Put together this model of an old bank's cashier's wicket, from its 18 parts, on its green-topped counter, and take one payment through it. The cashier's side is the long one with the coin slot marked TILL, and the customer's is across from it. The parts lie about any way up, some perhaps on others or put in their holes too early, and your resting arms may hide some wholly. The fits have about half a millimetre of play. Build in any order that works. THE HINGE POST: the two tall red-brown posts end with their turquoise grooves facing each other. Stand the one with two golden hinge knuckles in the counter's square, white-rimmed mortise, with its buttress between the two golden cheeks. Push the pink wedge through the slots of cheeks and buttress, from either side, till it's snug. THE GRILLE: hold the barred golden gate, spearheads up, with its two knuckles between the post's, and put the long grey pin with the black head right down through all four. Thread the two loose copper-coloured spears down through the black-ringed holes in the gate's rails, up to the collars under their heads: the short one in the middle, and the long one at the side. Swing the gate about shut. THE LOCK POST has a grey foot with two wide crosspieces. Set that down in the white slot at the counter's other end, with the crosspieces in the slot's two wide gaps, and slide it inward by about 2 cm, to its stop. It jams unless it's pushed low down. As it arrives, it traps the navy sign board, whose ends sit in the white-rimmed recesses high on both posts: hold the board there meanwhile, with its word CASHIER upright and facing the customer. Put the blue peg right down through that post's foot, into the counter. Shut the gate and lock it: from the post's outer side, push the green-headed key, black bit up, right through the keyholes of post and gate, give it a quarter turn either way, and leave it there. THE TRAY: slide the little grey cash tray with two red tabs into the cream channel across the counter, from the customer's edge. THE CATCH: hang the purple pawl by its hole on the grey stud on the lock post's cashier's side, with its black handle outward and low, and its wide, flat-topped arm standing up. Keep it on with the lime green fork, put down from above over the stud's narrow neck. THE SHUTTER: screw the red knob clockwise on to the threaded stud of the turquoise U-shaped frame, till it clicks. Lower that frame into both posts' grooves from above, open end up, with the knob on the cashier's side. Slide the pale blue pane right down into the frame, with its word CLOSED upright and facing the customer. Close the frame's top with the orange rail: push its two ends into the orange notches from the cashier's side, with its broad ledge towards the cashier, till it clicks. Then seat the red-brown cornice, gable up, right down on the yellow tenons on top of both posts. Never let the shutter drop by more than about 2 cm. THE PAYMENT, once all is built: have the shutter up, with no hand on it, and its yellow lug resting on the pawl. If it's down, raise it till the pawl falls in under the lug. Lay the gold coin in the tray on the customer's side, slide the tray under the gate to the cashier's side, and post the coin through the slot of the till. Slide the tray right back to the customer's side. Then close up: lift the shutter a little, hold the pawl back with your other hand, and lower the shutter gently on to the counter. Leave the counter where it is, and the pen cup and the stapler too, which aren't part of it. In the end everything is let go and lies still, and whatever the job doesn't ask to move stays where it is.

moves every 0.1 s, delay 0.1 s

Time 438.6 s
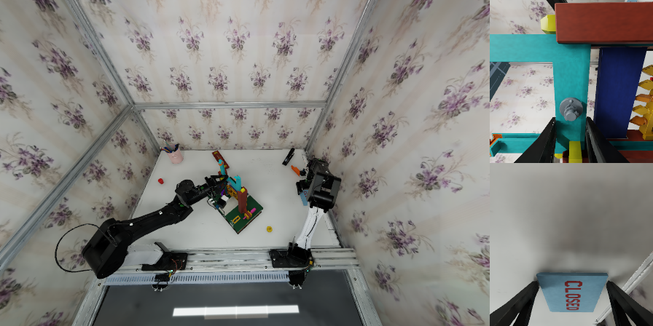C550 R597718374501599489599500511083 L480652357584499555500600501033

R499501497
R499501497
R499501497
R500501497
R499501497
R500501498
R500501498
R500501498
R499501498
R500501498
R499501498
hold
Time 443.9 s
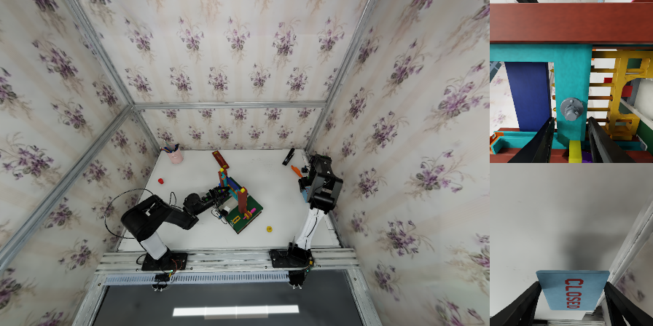C550 R596709373501599489599500512075 L480679357584499555501600501044

R474465512514486500490
R470463514516485500490
R474473511513487501490
R473473510514487501490 L491501495
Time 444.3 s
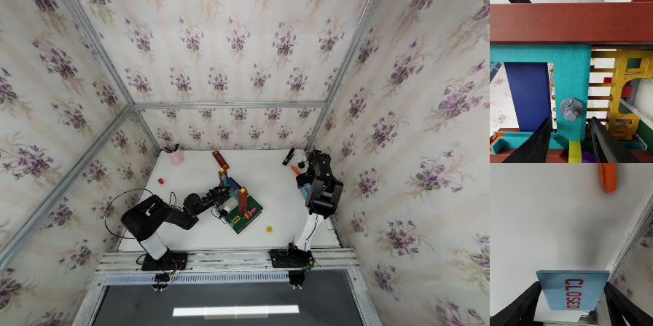C550 R590699376502600503597498524075 L480679357584499555501600501048

R471473510514486501490 L481500490
R475477508512488501490 L480498490501500499500
R471472510514486501490 L480492488
R470470510516485501490 L481489486504501499500
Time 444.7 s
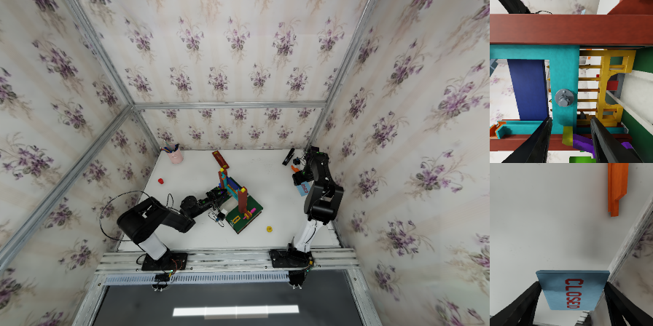C550 R582690378499599516593495536075 L475683354583502556499600498048

R474476507513487501490 L485485488505502499500
R470472508515486501490 L491475486506504500500
R468470508517484501490 L497473483505505502500
R462467507519482501490 L499469478504506502500
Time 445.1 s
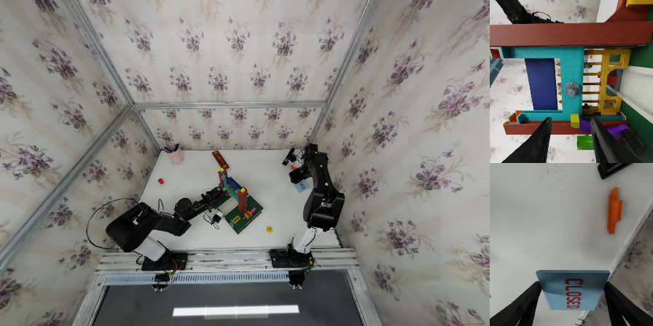C550 R575684379496596526589491546075 L472677350583499555499600502048

R460462507521480501490 L501468477503507503500
R460461508522480501490 L503470476500507503536
R460462507521480501490 L506468474499508503536
R463467506519482501490 L505465474500508502518
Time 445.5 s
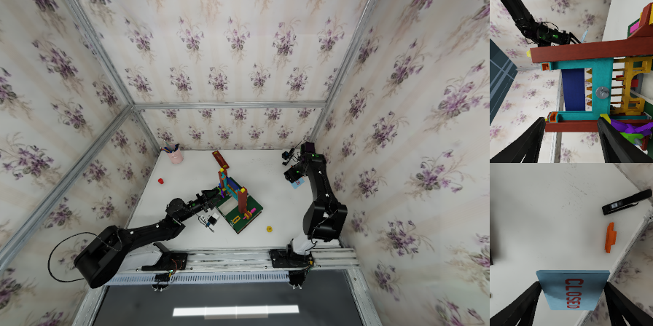C550 R564673379489590542579482559075 L471664343586495551500600510074

R465471505518483501490 L504465474500507501500
R470475504516485501490 L503472477498506502500
R471475504516486502490 L501474474497506502500
R472474504516486502490 L498472473498506501500
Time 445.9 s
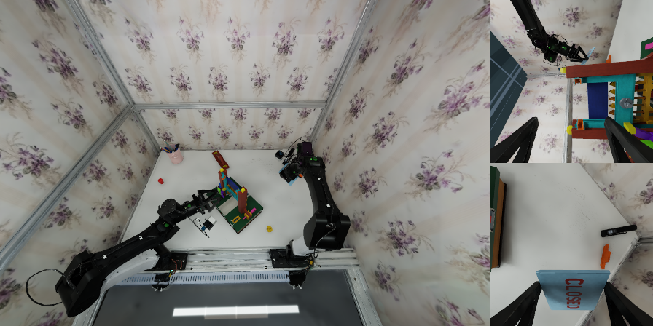C550 R555665379481584552569474568075 L472652335589493545502599513083

R471473503516486502490 L496471471498506501500
R469471501517485502490 L493474468495506501500
R468470500518484502490 L491477464492506501500
R471473500517486502490 L491484468490505502500
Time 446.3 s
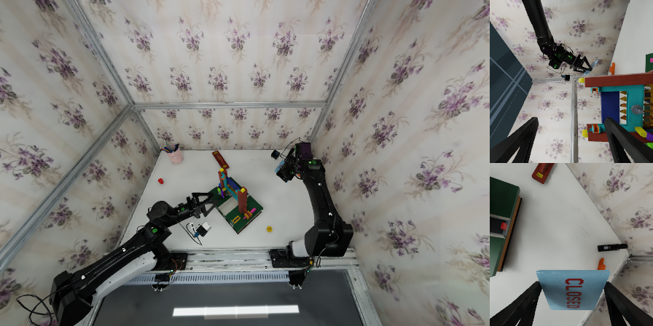C550 R546657377472576559559465573075 L470642323592492539503599513083

R469471499518484502490 L503491482491504502500
R465468497520483502490 L514497499492501502500
R461465495521480502490 L514502506494499502500
R460462493523479502490 L507497506497498500500
